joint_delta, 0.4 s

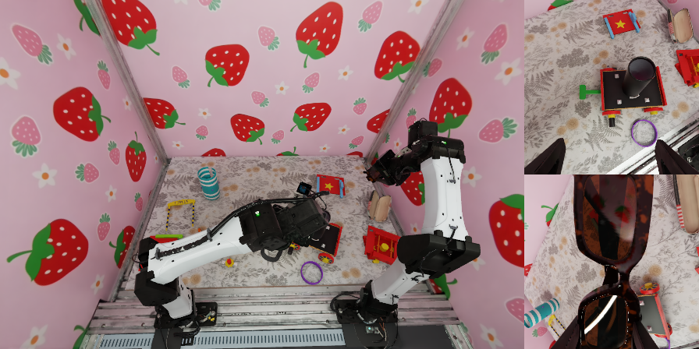R joints -13 97 120 -87 -16 38, 358 -346 318, 48 19 -86, -63 -61 -48, 41. L joints -76 94 109 -70 -29 -37, 177 -44 316, 60 -35 -72, -49 -87 1, 76. Camera -132 66 863, 67 -2 -74, -2 -100 1

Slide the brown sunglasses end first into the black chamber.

R516470432486337645495 L498502504498499495501
